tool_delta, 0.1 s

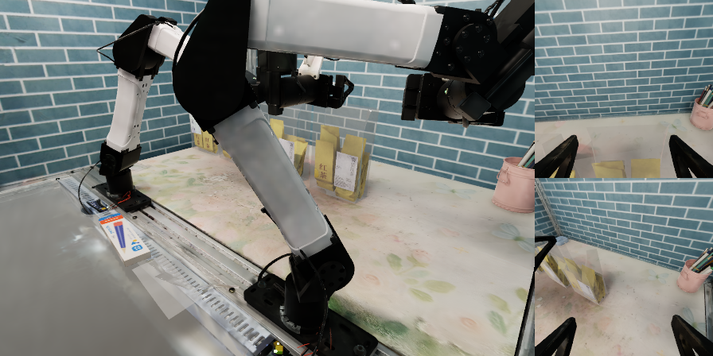R 285 90 528, 22 27 94, 97 1 -23, 90. L 150 82 750, 72 -1 69, 69 4 -72, 88. Camera 377, 0 39 92, 100 0 0

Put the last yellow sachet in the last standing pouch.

R500500500500500500499 L495471478490499499501
